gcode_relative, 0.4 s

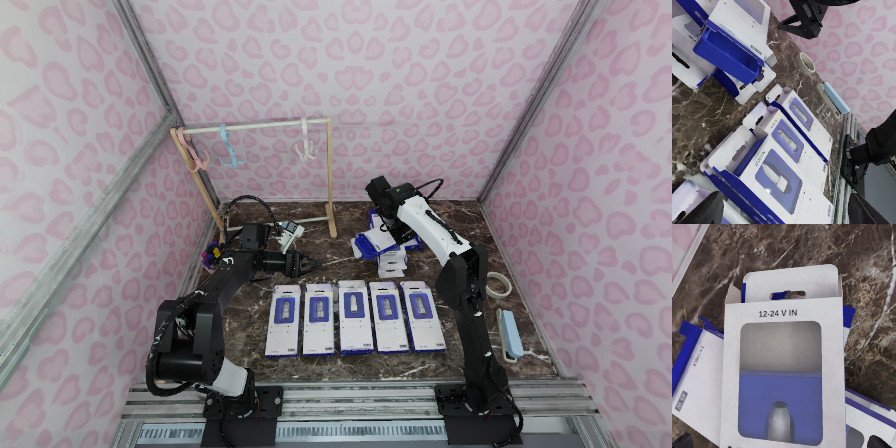R 471 -146 157, 39 -30 -87, -86 -46 -22, 97. L 311 127 189, 15 -94 -32, -63 -34 70, 68. Camera -119 65 876, 64 -1 -77, -1 -100 0

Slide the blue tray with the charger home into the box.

T1 G91 G1 X-0.3 Y-0.8 Z-0.7 A0.0 B0.4 C0.0 S98.2
T2 G91 G1 X0.0 Y0.0 Z0.0 A0.0 B0.0 C0.0 S56.7
